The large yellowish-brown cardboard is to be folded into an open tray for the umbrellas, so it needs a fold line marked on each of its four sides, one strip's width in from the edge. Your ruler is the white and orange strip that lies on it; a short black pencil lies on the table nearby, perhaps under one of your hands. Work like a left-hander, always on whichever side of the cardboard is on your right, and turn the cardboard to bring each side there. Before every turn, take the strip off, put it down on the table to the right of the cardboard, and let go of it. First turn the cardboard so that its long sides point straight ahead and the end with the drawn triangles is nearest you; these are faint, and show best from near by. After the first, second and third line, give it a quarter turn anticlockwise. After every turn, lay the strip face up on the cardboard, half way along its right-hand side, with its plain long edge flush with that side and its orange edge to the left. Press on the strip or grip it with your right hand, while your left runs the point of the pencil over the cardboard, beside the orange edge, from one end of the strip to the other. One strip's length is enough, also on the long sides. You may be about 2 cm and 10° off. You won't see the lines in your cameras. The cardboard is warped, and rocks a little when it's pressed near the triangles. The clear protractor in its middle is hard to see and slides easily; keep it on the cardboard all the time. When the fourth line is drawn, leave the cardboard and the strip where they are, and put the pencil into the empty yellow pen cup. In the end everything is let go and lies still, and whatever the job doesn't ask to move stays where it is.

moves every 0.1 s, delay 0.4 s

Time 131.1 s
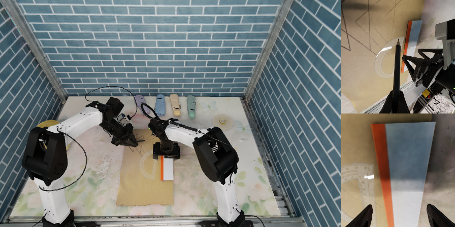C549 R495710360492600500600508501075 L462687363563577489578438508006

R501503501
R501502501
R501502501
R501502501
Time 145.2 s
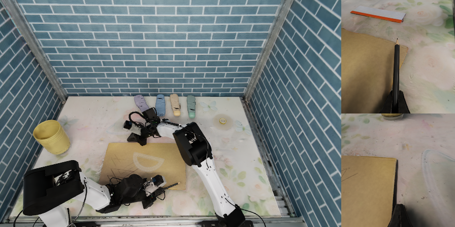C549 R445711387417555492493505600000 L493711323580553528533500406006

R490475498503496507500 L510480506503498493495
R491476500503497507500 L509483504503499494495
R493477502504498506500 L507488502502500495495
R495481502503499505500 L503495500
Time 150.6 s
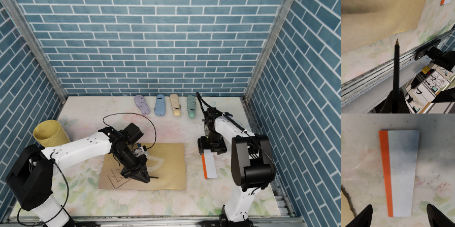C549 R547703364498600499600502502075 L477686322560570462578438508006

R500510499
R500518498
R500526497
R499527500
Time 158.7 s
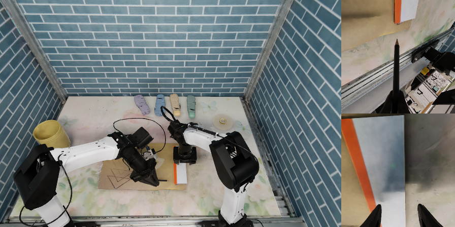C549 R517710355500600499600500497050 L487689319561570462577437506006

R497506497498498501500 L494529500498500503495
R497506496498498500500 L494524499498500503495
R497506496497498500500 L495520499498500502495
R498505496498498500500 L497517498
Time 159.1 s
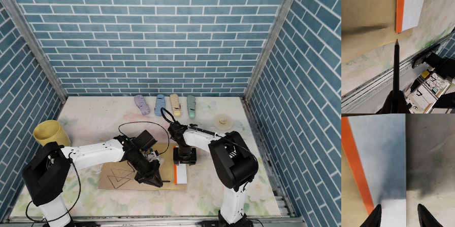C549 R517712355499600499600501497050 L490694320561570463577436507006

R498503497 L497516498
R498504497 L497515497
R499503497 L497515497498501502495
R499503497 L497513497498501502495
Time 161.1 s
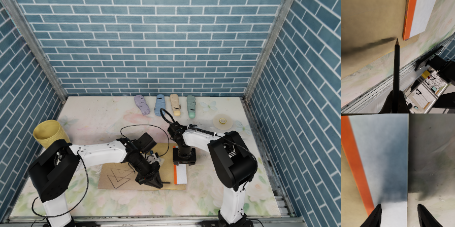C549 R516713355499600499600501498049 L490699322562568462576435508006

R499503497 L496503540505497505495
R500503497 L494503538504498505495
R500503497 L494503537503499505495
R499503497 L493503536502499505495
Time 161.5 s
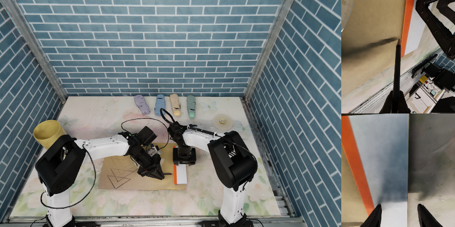C549 R516713355499600499600501498049 L492700332564569467575435509006

R500503497 L493503535502499505495
R500503497 L492503534502499505495
R500503497 L493503533502499505495
R500503497 L492503533502499505495
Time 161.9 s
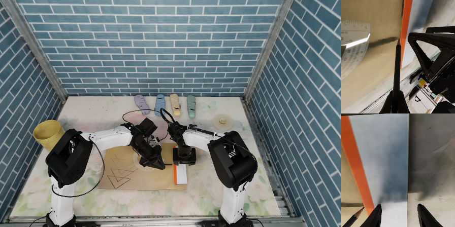C549 R516713355499600499600501498049 L492700343564570469575435509006

R500503497 L493503533502499505495
R500503497 L493503533501499504495
R500503497 L492503533501499505495
R500503497 L492503527501500504495
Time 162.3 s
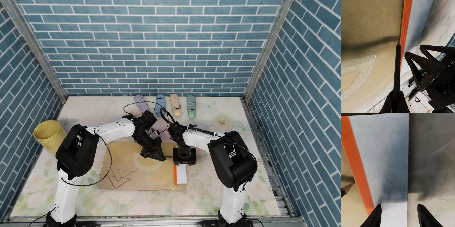C549 R516713355499600499600501498049 L492700354564570469575435509006

R500503497 L492503521501500505495
R500503497 L493502511501500505495
R500503497 L493502506500499505495
R500503497 L493502504500499504495
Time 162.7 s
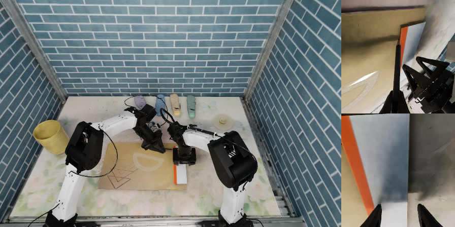C549 R516713355499600499600501498049 L492700364565570470575435508006

R500503497 L494502504500499504495
R500503497 L494502504500499504495
R500503497 L494502504500499504495
R500503497 L494502503500499504495
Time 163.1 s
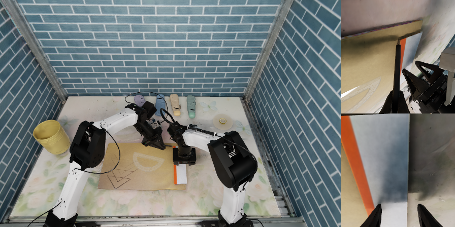C549 R516713355499600499600501499049 L492700367564571470575435507006

R500503497 L494502503500498503495
R500503497 L495502502500498503495
R500503497 L496502501
R500503497 L496502501
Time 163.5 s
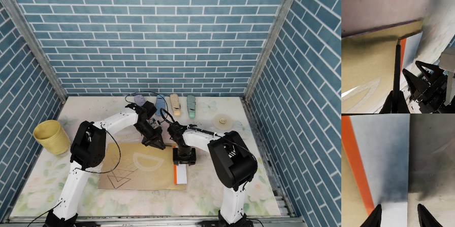C549 R516713355499600499600501499049 L492700367563571470576435507006

R500503497 L499496500503496502495
R500503497 L503489498506494503495
R500493497 L503479498511490503495
R500483497 L503468497515488503495
R501466497 L482456499518494503495
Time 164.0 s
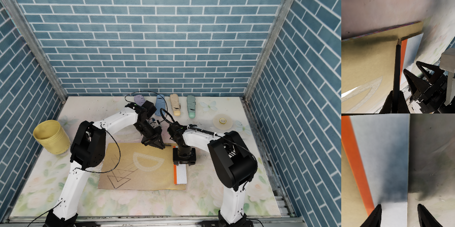C549 R516713355499600499600501499049 L491700368563572470576436507006

R503450498 L463444502520501502495
R516443497 L449436504524511504495
R530441493503501501500 L438434502526519507495
R542447485 L436436496527525511495
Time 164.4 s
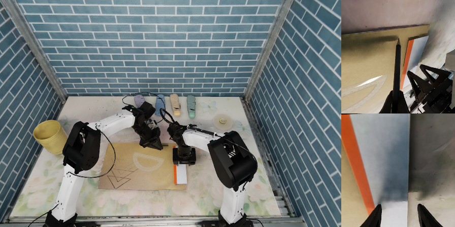C549 R516712354499600498600501499049 L488700366558579481581443509006

R549454483 L438438492526528514495
R543465482 L438438492526529515495
R535473483 L437438494526529515495
R522481488 L435440494525529516495
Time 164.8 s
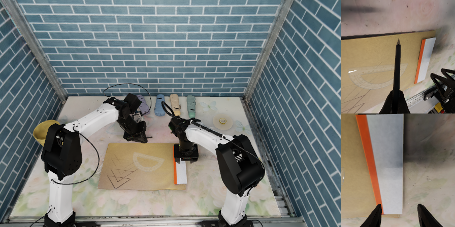C549 R519700352498600497600502500049 L468688369546589495589454497006

R513486493 L434443495524529517495
R508488496 L434447496522529517495
R507488498 L433450498521529517495
R506488498503502501500 L433455499520529517495
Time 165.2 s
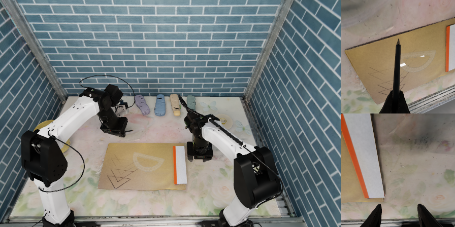C549 R531692349498600497600502499049 L444675369525597505593478471006

R506488499503502501500 L433459500519529518495
R505490499503502501500 L434465500518530518495
R504494500 L434472502516531519495
R501498500 L434478506516531518495
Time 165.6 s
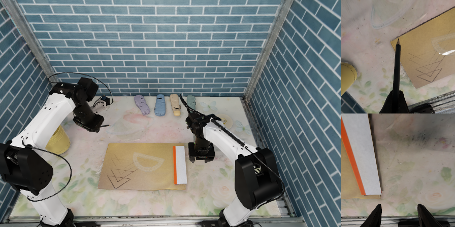C549 R532691348499600495600501501049 L418664369505599515587503451006

L435480511516531517495
L435481514512526511495
L436479517508522506495
L451480520505518501495
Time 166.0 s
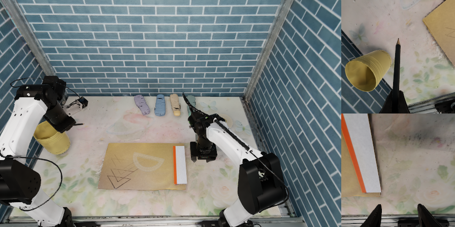C549 R533689347498600498600502500049 L394658366490597522576522438006

L468484521503517498495
L495487517504515496495
L512486513506514495495
L519484512508511495495
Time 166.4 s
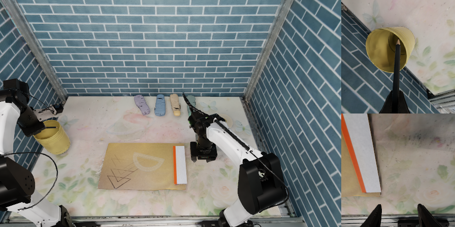C549 R533689347498600498600502499049 L367657363478595524562532429006

L518484514510509495495
L517484515511508495495
L516485516511508495495
L515485515511507496495
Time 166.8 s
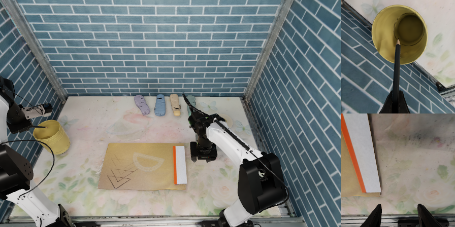C549 R533689347498600498600502499049 L354657365479596519557528423006

L512486513510505497495
L509489509508503498495
L507491505505502499495
L504494502503501499495
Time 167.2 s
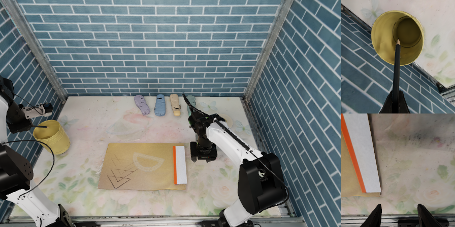C549 R533689347498600498600502499049 L356656366481596521555528421006

L501498501
hold
hold
hold
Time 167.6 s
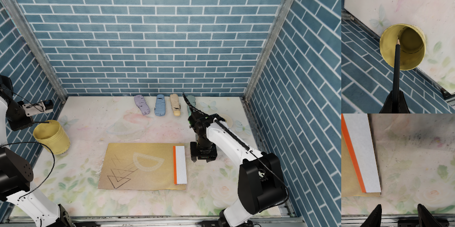C549 R533689347498600498600502499049 L358653369484595528553532421006

hold
L499510504494499502495
L500520509488498504495
L497535514481497506495
L493552514474494506495
L491561507471493505495
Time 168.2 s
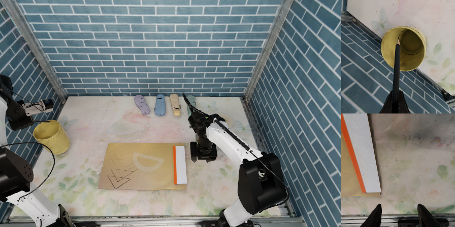C549 R533689347498600498600502499049 L358653369485594529553533422006

L492560501471492504495
L495554494476494503495
L498549492480495503495
L498544490485496502495
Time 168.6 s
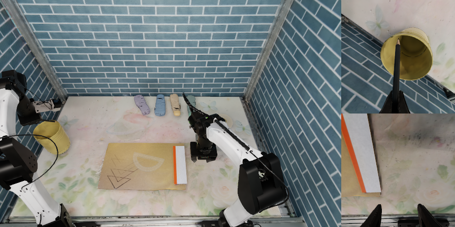C549 R533689347498600498600502499049 L359660376481597517550525417006

L499546490488496501495
L498542491490497501495
L498536494492497501495
L498526496494498502495
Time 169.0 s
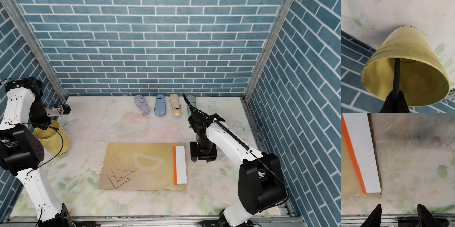C549 R533689347498600498600502499049 L359675379479598499552510415006

L498520495494498502495
L499518492493498501495
L499516491493498501495
L499516490492498501495
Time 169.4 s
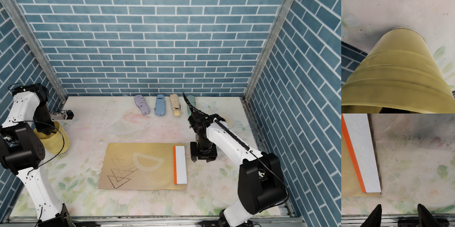C549 R533689347498600498600502499049 L359683378479598495553507416006

L499516490492498501495
L499514491493498500495
L500510492494499500495
L501505494496499500495
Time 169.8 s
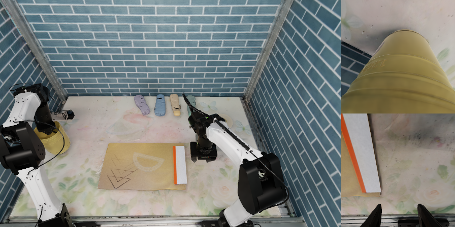C549 R533689347498600498600502499049 L359684379479598496553508416006

L501500496
L501499497
hold
hold
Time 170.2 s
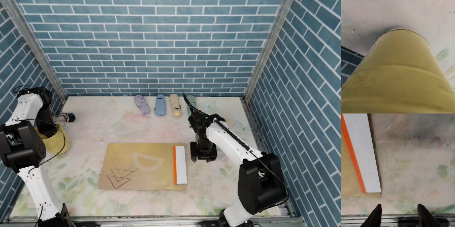C549 R533689347498600498600502499049 L358687378478597491554504416006

hold
hold
L500500501501501500519
L500500501501501500519
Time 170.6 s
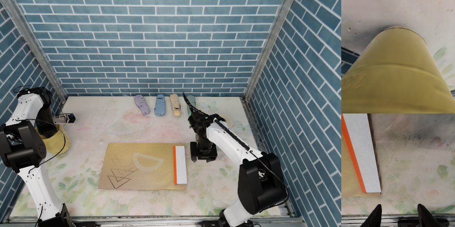C549 R533689347498600498600502499049 L358688377478597488555503416006

L500500501501501500515
L499498502
L499498503
L499498502
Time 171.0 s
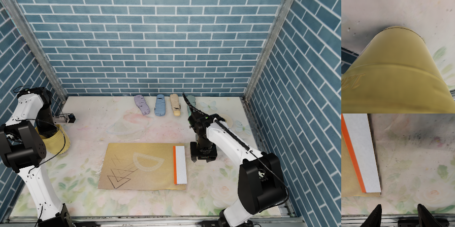C549 R533689347498600498600502499049 L359688376478597488555502416017

L500498502
L500498501
L499484500502500500500
L499471500504500501500
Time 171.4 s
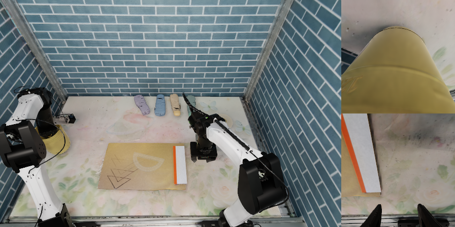C549 R533689347498600498600502499049 L358688376478597488555502416024

L498448499513501499500
L499430497522502498500
L499427490524502497526
L499435486523502496526
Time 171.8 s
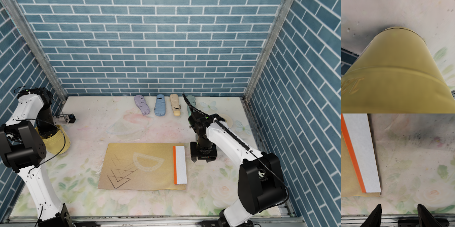C549 R533689347498600498600502499049 L358688377478597489555503416024

L502452485519503495514
L504466485516504494500
L503467484517505493500
L501462482519506493500
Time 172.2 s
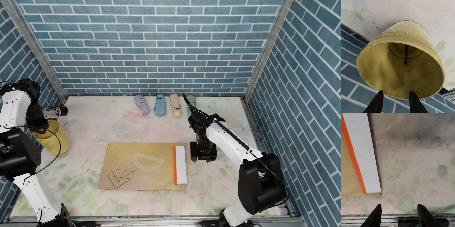C549 R533689347498600498600502499049 L357672376477597504554516417036

L501468489516505495500
L503480498511505497500
L505493506506504498500
L504499508504503498500
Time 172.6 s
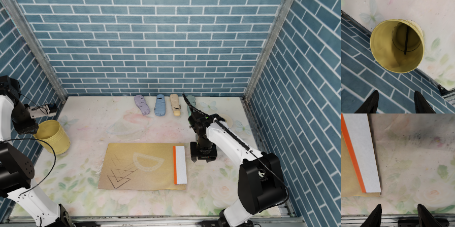C549 R533689347498600498600502499049 L357657367482596522553528420050

L503499507503502498500
L501498506504501498500
L501498505503501499500
L501498504
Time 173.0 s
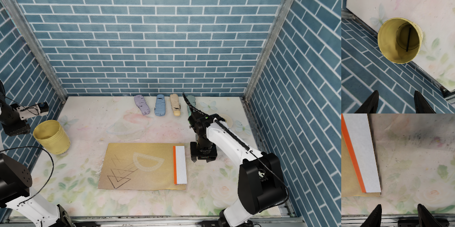C549 R533689347498600498600502499049 L357651364484594530552534422050

L500499502
hold
hold
hold
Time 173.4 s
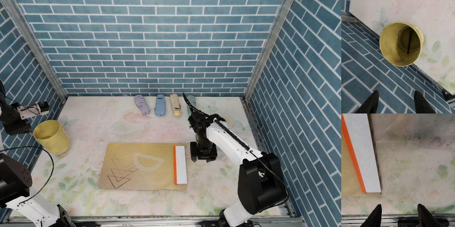C549 R533689347498600498600502499049 L357651365486593533551535422050

hold
hold
hold
hold
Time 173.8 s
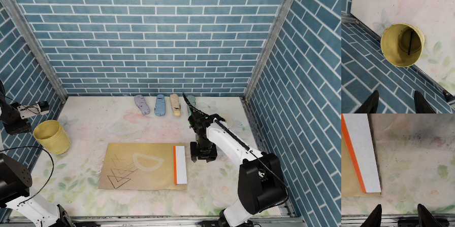C549 R533689347498600498600502499049 L358651366487593534551536422050

hold
hold
hold
hold
